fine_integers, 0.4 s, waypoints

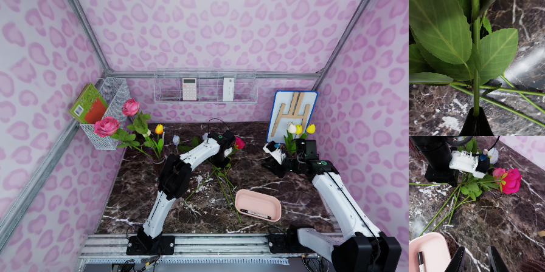R 286 -206 213, 48 58 -66, 76 -65 -1, 26. L 353 -6 74, 8 -7 -99, -66 -75 0, 3. Camera -103 68 885, 63 0 -77, -1 -100 -1
28635,-20622,21313,-23365,-10808,-10608,2648,35305,-580,7419,29017,-10984,1466,317

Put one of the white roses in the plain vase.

29169,-19804,21035,-23554,-10813,-10431,2700,35833,3717,16066,29396,-9486,3628,0
